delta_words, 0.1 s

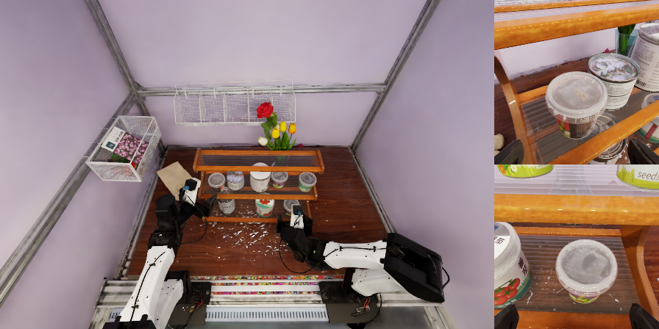R 176 793 383, -2 37 93, 100 0 2, 92. L -168 671 425, 49 25 84, 86 0 -51, 84. Camera 891, -1 77 64, 100 1 0

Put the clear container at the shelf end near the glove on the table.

R right 9 down 13 near 4 tipaway 1 cw 2 tipright 1 open 1 L right 1 down 8 near 1 cw 1 open 1
